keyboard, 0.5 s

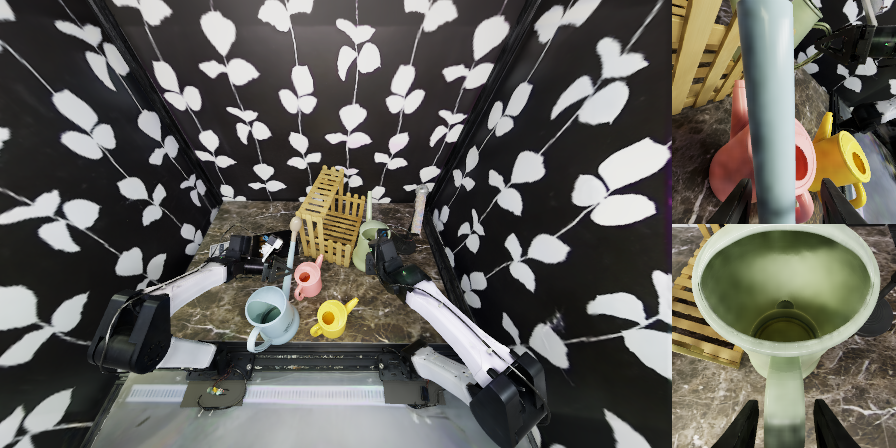R 152 627 362, 1 71 71, 100 0 -2, 42. L -162 655 331, 94 32 8, 28 -64 -72, 49. Camera 799, 1 77 64, 100 -1 0

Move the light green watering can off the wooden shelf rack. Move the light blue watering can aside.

R> r1 L> w1 x1
